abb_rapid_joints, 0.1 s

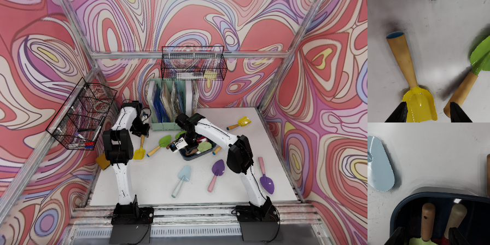R joints 44 131 123 -77 -9 -76, 319 35 106, -5 17 -98, 87 49 4, 45. L joints 1 126 112 -76 5 12, 423 301 96, -1 -8 -100, -18 -98 8, 45. Camera -127 55 880, 64 -1 -77, -2 -100 0
T_ROB_R: MoveAbsJ [44.0,131.3,122.6,-76.9,-9.4,-76.2], vmax, fine, tool0;
T_ROB_R: g_MoveTo 44.6;
T_ROB_L: MoveAbsJ [1.1,125.9,111.6,-76.4,5.1,12.1], vmax, fine, tool0;
T_ROB_L: g_MoveTo 44.9;

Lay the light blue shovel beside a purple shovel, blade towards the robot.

T_ROB_R: MoveAbsJ [53.7,124.5,112.9,-75.3,-8.2,-83.3], vmax, fine, tool0;
T_ROB_R: g_MoveTo 49.4;
T_ROB_L: MoveAbsJ [-2.8,115.6,94.0,-66.8,12.0,27.8], vmax, fine, tool0;
T_ROB_L: g_MoveTo 49.1;
